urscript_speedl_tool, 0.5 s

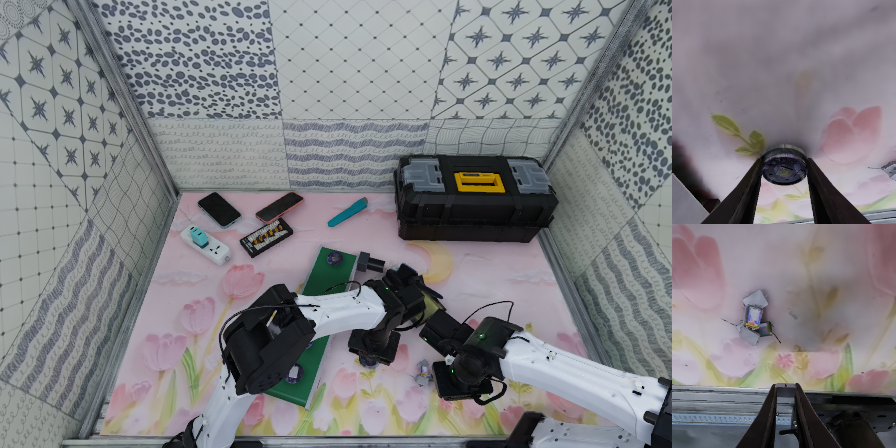R 242 826 231, 0 100 0, 100 0 7, 16. L 83 870 323, -1 100 -1, 94 1 -34, 43. Camera 887, 0 77 64, 100 0 0

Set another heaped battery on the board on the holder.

speedl(in_tool([0.000, 0.000, 0.000, 0.00, 0.00, 0.00]), a=5) # right
rq_move(222) # right
speedl(in_tool([-0.001, 0.000, 0.000, 0.00, 0.00, 0.00]), a=5) # left
rq_move(70) # left
